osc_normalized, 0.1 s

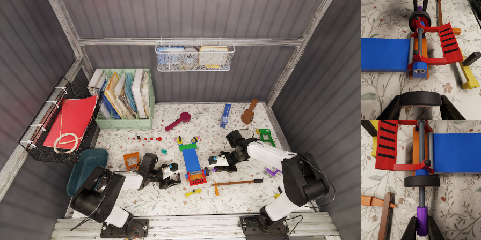R 243 -130 53, -8 53 -84, 99 16 0, 13. L 208 78 36, 11 -84 -53, -99 -15 3, 47. Camera -107 67 894, 63 -1 -78, -2 -100 0

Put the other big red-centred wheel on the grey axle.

[0.000, 0.000, 0.000, 0.000, 0.000, 0.000, 1.00, 0.002, -0.001, 0.000, 0.001, -0.002, -0.006, 0.95]
